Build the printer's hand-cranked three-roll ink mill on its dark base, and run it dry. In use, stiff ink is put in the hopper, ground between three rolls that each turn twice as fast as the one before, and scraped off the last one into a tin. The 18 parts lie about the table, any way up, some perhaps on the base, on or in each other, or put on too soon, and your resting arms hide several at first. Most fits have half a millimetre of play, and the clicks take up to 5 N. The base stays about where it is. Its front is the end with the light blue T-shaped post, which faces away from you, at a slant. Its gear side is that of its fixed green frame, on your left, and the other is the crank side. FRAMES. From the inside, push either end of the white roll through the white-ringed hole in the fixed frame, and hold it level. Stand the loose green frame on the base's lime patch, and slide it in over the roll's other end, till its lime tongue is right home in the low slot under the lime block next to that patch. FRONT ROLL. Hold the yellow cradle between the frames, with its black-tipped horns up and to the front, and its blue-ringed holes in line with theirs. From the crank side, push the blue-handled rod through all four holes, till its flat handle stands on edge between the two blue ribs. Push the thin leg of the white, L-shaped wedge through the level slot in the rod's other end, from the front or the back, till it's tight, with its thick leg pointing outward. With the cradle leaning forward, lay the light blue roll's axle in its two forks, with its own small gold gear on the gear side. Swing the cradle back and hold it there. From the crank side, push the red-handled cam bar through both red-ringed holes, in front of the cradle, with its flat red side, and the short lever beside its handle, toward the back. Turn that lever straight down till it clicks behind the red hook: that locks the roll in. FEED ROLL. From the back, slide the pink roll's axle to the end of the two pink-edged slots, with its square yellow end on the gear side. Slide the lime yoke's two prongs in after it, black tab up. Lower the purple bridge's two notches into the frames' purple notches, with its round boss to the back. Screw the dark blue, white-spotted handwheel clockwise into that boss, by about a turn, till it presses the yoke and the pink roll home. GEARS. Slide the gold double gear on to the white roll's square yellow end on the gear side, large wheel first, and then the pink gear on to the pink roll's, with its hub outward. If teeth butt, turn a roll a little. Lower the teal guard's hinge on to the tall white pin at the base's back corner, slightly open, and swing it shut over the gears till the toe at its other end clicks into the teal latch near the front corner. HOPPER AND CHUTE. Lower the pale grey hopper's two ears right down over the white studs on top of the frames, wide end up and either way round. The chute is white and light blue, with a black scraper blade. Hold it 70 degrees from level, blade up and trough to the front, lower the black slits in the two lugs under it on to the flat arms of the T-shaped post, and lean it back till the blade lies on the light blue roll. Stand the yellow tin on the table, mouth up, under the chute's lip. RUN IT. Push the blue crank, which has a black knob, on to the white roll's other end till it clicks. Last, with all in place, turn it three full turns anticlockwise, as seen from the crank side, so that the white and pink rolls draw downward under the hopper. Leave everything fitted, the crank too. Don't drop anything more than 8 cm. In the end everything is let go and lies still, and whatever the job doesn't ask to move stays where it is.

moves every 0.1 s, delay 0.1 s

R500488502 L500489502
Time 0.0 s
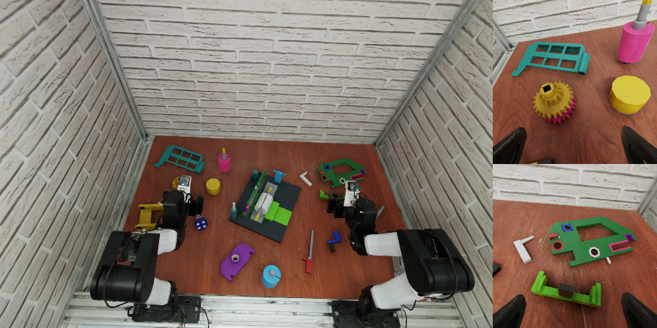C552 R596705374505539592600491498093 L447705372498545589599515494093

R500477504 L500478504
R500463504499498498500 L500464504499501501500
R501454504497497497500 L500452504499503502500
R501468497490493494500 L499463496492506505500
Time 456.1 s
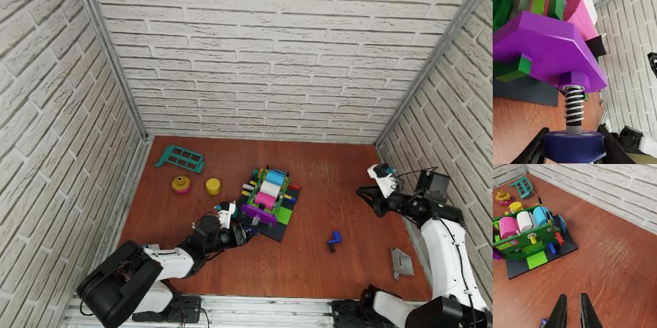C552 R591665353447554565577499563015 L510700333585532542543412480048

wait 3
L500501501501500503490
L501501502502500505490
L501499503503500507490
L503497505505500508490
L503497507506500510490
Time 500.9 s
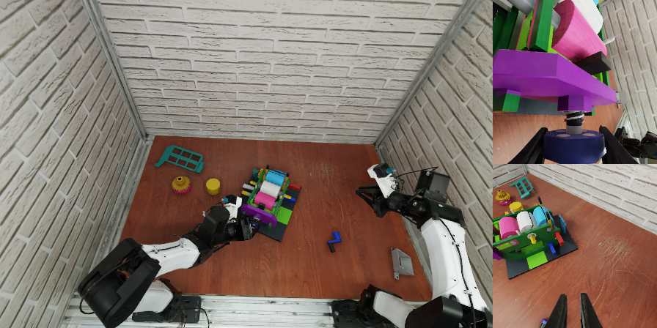C552 R591665353447554565577499563015 L512700338578546543559424474050

L498501505513499527490
L498501504513499527490
L498500504513499527490
L498500505513499528490
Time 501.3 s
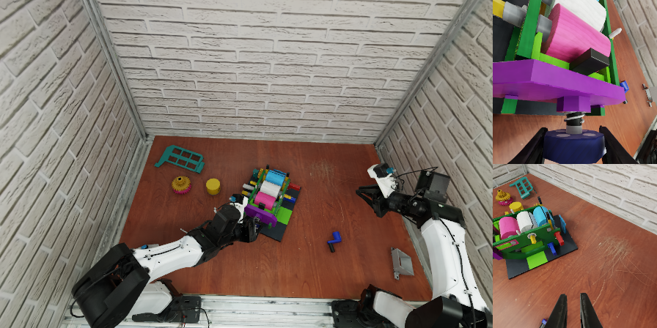C552 R591665353447554565577499563015 L512701338565558549576445466050

L497500505513499528490
L497500505513499527490
L497500505513499527490
L497500505513499527490
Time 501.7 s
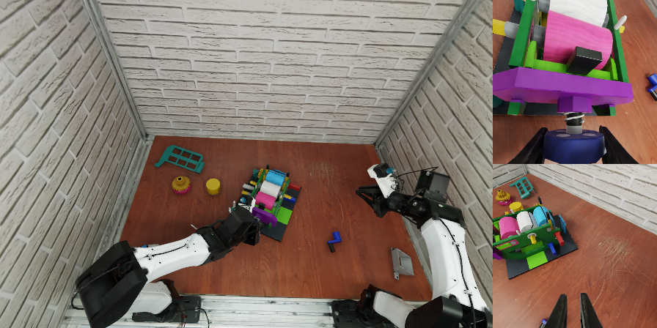C552 R591665353447554565577499563015 L512701339550566555586467462050

L498500505513499527490
L498499504513499526490
L498499504513499526490
L498499504512499526490
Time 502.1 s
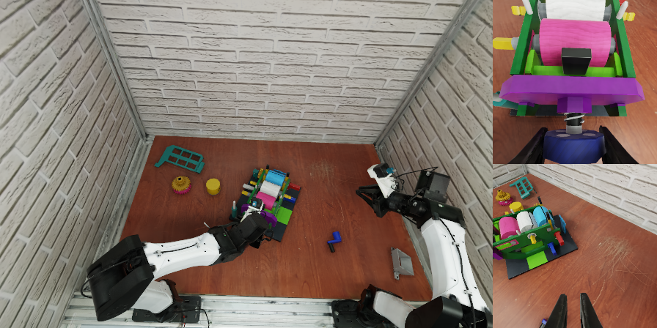C552 R591665353447554565577499563015 L511701339530570565591498459050

L498499504512500527490
L498499504512500527490
L498499504512500526490
L499499504512499526490
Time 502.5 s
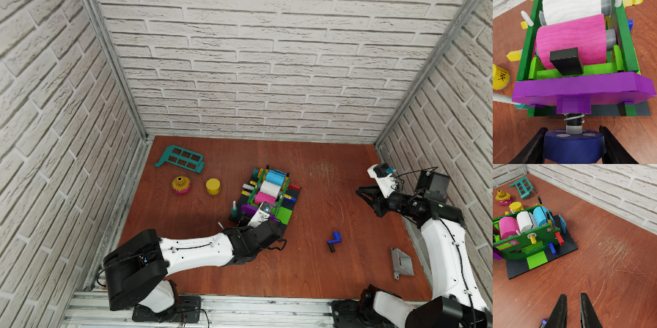C552 R591665353447554565577499563015 L510701339513568573588526460050

L499499504512499526490
L499499504512499526490
L499499504512500525490
L500498503512500525490
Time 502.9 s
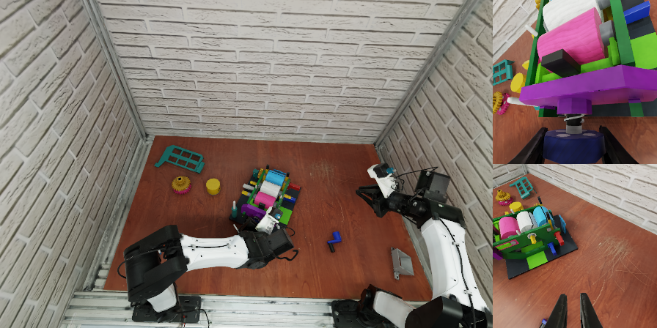C552 R591665353447554565577499563015 L510701340496560580578552465050

L500498503511500526490
L500498503511500527490
L500498503512500527490
L501498502512500526490
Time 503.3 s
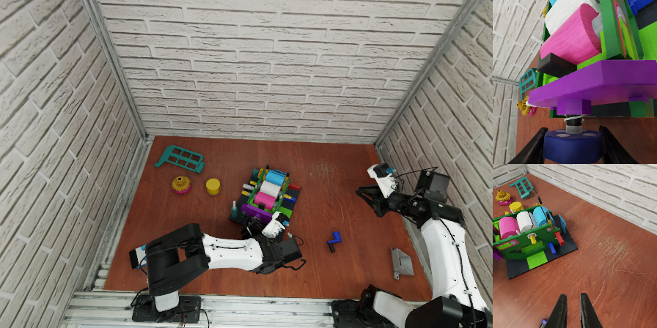C552 R591665353447554565577499563015 L509700340482547586562574472050

L501498502512500526490
L501498502512500525490
L501498502512500525490
L501499502511500523490
